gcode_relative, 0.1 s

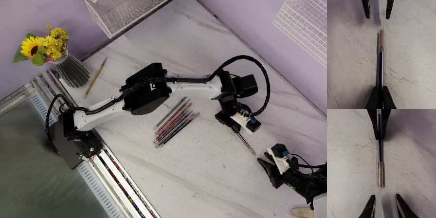R 442 -189 31, 6 70 -71, 100 -10 -1, 29. L 448 -55 16, -8 -70 -71, -100 9 2, 5. Camera 139 -3 779, 19 23 -96, 77 -64 0

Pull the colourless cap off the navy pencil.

T1 G91 G1 X0.0 Y-0.1 Z-0.3 A0.0 B0.0 C0.0 S28.2
T2 G91 G1 X0.0 Y0.0 Z0.0 A0.0 B0.0 C0.0 S0.0
